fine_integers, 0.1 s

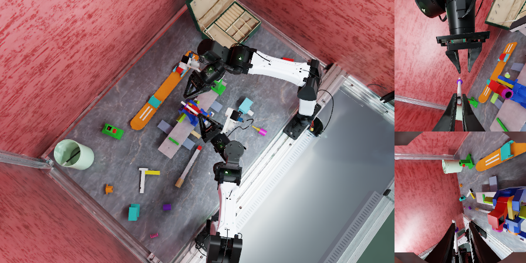R 396 4 282, 19 84 -51, -16 -48 -86, 22. L 306 40 294, 97 -24 -4, -13 -41 -90, 7. Camera 149 255 1323, 13 -16 -98, -77 -64 0
39609,355,28234,-20838,2876,-1017,2170,30555,3969,29406,-14799,12097,-16629,704

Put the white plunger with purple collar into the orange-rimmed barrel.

37638,-2441,30301,-21599,2219,-1578,2244,27465,3790,26037,-13486,13264,-14611,0
